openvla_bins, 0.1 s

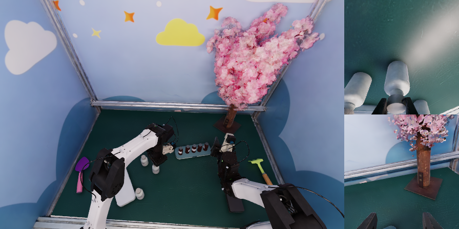R 253 132 805, 17 -64 75, 97 22 -2, 54. L -83 254 827, -9 73 68, 61 58 -54, 24. Camera 860, 0 -68 -73

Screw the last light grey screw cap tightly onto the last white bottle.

128 128 128 128 128 128 151 128 128 128 128 129 128 117
